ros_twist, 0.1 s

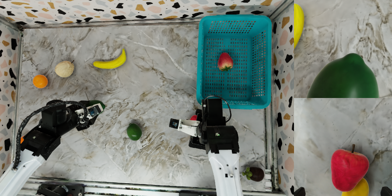R 306 -266 101, 2 14 -99, 98 -21 -1, 88. L 374 141 97, 43 -40 -81, -87 -41 -26, 55. Camera 361 -167 854, 7 12 -99, 1 -99 -12

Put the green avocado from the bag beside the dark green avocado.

right_twist: {linear: {x: 0.000, y: 0.004, z: 0.003}, angular: {x: 0.00, y: 0.00, z: 0.00}}
right_gripper: {position: 0.088}
left_twist: {linear: {x: -0.072, y: -0.118, z: -0.004}, angular: {x: -0.04, y: -0.03, z: -0.20}}
left_gripper: {position: 0.045}
